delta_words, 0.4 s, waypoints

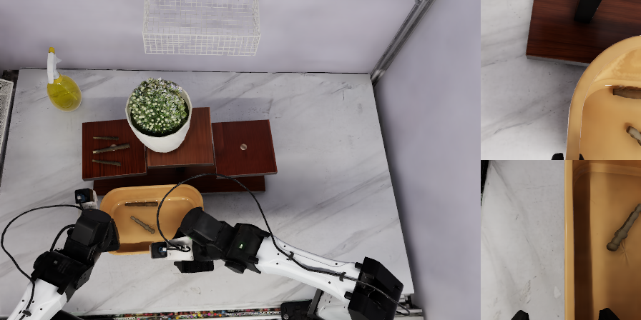R -42 1007 184, -59 80 6, -10 -15 98, 45. L -222 1026 247, 2 81 59, 98 -13 16, 6. Camera 1145, 9 92 38, 99 -10 0

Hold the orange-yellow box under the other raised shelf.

R left 19 down 21 away 3 cw 1 tipleft 1 open 1 L right 1 tipaway 0 close 6
